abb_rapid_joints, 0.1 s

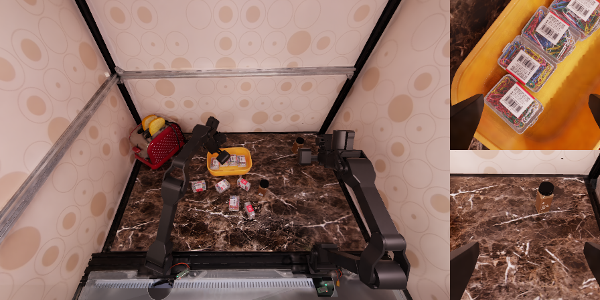R joints -1 70 74 -45 0 -1, 350 -312 285, 76 -2 -65, -1 -100 1, 86. L joints -20 136 129 -65 11 27, 489 89 104, 22 -29 -93, -76 -65 3, 83. Camera -124 55 876, 64 0 -77, -1 -100 -1
T_ROB_R: MoveAbsJ [-0.9,69.8,74.4,-45.4,0.5,-0.9], vmax, fine, tool0;
T_ROB_R: g_MoveTo 85.8;
T_ROB_L: MoveAbsJ [-20.2,136.1,129.4,-65.4,11.4,27.1], vmax, fine, tool0;
T_ROB_L: g_MoveTo 83.4;

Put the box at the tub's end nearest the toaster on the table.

T_ROB_L: MoveAbsJ [-18.1,136.3,129.3,-66.0,14.0,40.6], vmax, fine, tool0;
T_ROB_L: g_MoveTo 83.2;
